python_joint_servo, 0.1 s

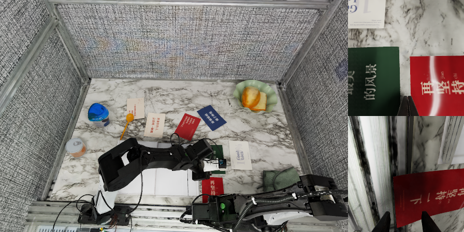R joints 93 75 36 -53 14 2, 34 -131 37, 25 -2 -97, 97 1 25, 38. L joints -60 113 66 -11 18 25, 179 -117 29, -2 -58 -81, -100 1 2, 0. Camera -132 24 933, 56 2 -83, 4 -100 0
right.servo_j([1.626, 1.304, 0.636, -0.929, 0.241, 0.040])
right.gripper.move(0.038)
left.servo_j([-1.046, 1.976, 1.147, -0.191, 0.313, 0.432])
left.gripper.move(0.000)

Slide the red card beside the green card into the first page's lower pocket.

right.servo_j([1.621, 1.307, 0.643, -0.926, 0.232, 0.042])
right.gripper.move(0.040)
left.servo_j([-1.050, 1.976, 1.139, -0.152, 0.305, 0.423])
